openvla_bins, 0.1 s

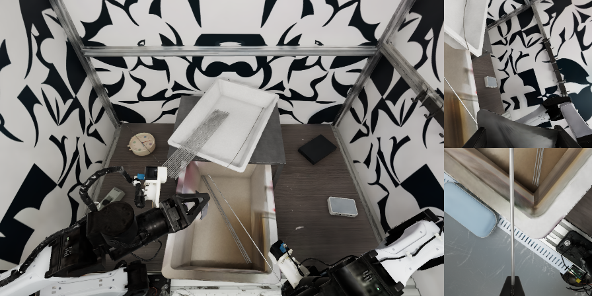R 157 348 570, -31 46 83, 81 -33 48, 2. L -52 120 530, 81 -33 49, 39 -33 -86, 61. Camera 903, 1 -61 -79

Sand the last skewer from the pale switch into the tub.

123 125 136 122 136 125 0 128 128 128 128 128 128 160
